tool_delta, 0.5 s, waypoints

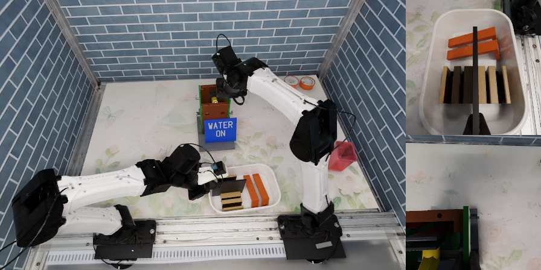R 82 631 635, -4 82 56, 100 1 6, 5. L 22 722 296, 73 68 9, 12 0 -99, 5. Camera 836, -2 82 57, 100 2 0

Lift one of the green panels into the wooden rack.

R500503500499499500495 L495500507499502502495
